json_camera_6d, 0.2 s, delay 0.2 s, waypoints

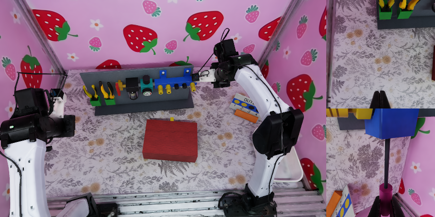R 228 -133 884, -2 2 100, -10 -100 2, 14. L -326 60 687, -4 6 100, 100 -4 4, 0. Camera 874, 1 -55 -84
{"right": {"position": [0.228, -0.133, 0.884], "rotation": [-0.995, 0.095, -0.026, -0.095, -0.995, 0.020], "gripper": 0.014}, "left": {"position": [-0.326, 0.060, 0.687], "rotation": [-0.039, -0.997, 0.061, 0.999, -0.037, 0.038], "gripper": 0.000}}

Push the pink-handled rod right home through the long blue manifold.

{"right": {"position": [0.192, -0.130, 0.887], "rotation": [-0.995, 0.085, -0.048, -0.086, -0.996, 0.027], "gripper": 0.008}, "left": {"position": [-0.327, 0.061, 0.687], "rotation": [-0.032, -0.998, 0.059, 0.999, -0.030, 0.041], "gripper": 0.000}}
